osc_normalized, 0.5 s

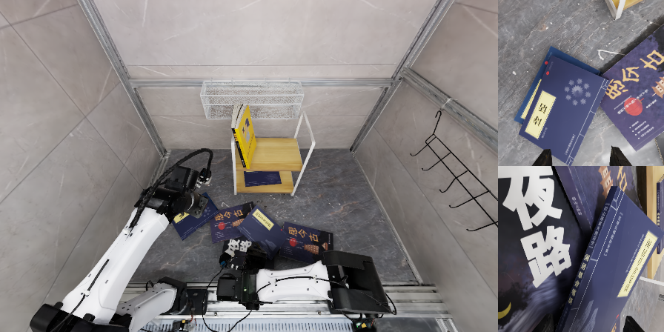R 151 44 71, 81 -5 -59, 56 -23 79, 48. L 276 246 212, 46 -4 -89, -40 -90 -17, 43. Camera -50 65 801, 65 0 -76, 0 -100 0

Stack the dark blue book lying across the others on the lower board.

[0.045, 0.057, -0.045, -0.105, -0.084, 0.076, -0.04, -0.062, 0.132, -0.056, -0.111, 0.052, 0.088, 0.08]
